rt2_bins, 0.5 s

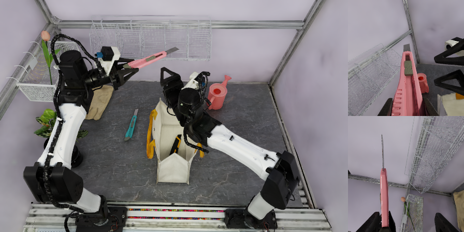R 399 45 411, 91 41 7, 12 -10 -99, 65. L 413 155 446, 48 -88 -3, -85 -45 -27, 34. Camera -106 6 921, 55 1 -83, 2 -100 0

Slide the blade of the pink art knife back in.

0 135 133 131 130 128 129 73 127 128 130 125 135 127 255
